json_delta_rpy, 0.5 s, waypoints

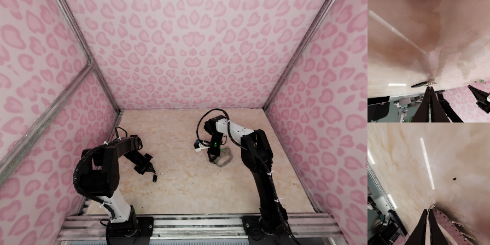R 308 -98 29, -47 13 -87, 84 -24 -49, 5. L 250 236 27, -18 -50 -85, 80 -58 17, 2. Camera -49 60 800, 64 0 -77, -1 -100 -1

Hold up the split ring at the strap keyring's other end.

{"right": {"position": {"x": -1.2, "y": 0.7, "z": 1.5}, "rotation": {"roll": -0.2, "pitch": 0.2, "yaw": 1.2}, "grip": 0.00}, "left": {"position": {"x": 0.3, "y": -0.2, "z": 0.6}, "rotation": {"roll": 0.1, "pitch": -0.4, "yaw": -0.1}, "grip": 0.00}}
